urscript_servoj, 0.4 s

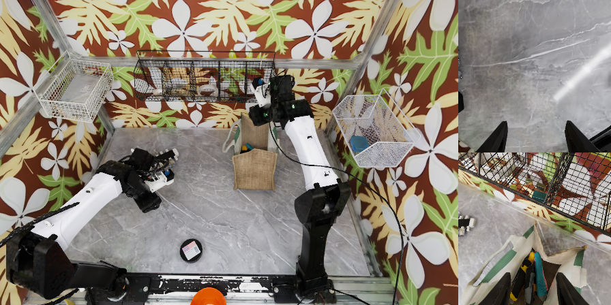R joints 13 115 131 -55 -10 -11, 514 -153 326, 69 32 -65, 45 -89 4, 45. L joints -18 80 65 -64 0 32, 258 222 139, 18 -6 -98, -76 -64 -10, 58. Camera -120 -56 886, 63 0 -78, 1 -100 0
servoj([0.2197, 2.0110, 2.2782, -0.9676, -0.1709, -0.1994]) # right
rq_move(129) # right
servoj([-0.3144, 1.3888, 1.1345, -1.1146, 0.0003, 0.5600]) # left
rq_move(94) # left

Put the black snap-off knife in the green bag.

servoj([0.2200, 2.0256, 2.2923, -0.9740, -0.1815, -0.2016]) # right
rq_move(130) # right
rq_move(93) # left
